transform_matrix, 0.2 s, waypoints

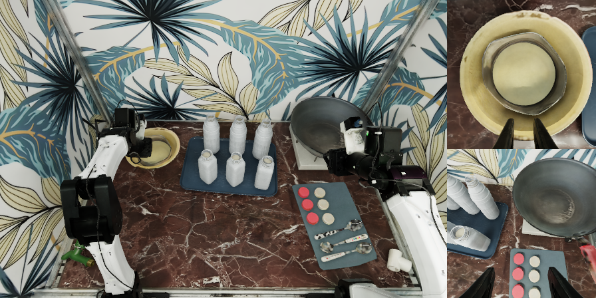R 343 -280 287, 73 11 -67, 14 -99 0, 58. L 479 337 129, 49 -3 -87, -5 -100 1, 22. Camera -97 51 884, 61 -1 -79, 0 -100 1
right matrix: 0.664 0.143 0.734 0.343 0.096 -0.990 0.106 -0.280 0.742 0.000 -0.671 0.287; gripper: 0.058
left matrix: 0.871 -0.045 0.490 0.479 -0.035 -0.999 -0.030 0.337 0.491 0.009 -0.871 0.129; gripper: 0.022

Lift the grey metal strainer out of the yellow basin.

right matrix: 0.663 0.143 0.735 0.343 0.094 -0.990 0.107 -0.280 0.742 -0.002 -0.670 0.287
left matrix: 0.892 0.034 0.451 0.485 0.031 -0.999 0.014 0.365 0.451 0.001 -0.893 0.124; gripper: 0.023
